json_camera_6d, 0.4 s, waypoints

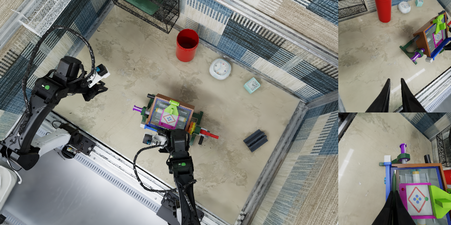R -36 83 1043, -46 -44 77, 33 -89 -31, 7. L -269 -104 982, 57 -5 82, 47 84 -28, 21. Camera 1189, 0 -18 -98
{"right": {"position": [-0.036, 0.083, 1.043], "rotation": [-0.826, -0.114, -0.552, 0.331, -0.890, -0.313], "gripper": 0.007}, "left": {"position": [-0.269, -0.104, 0.982], "rotation": [0.673, -0.546, -0.500, 0.473, 0.836, -0.276], "gripper": 0.021}}

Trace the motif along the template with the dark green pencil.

{"right": {"position": [-0.047, 0.075, 1.034], "rotation": [-0.807, -0.042, -0.589, 0.299, -0.889, -0.347], "gripper": 0.000}, "left": {"position": [-0.268, -0.104, 0.982], "rotation": [0.673, -0.545, -0.500, 0.473, 0.837, -0.276], "gripper": 0.021}}
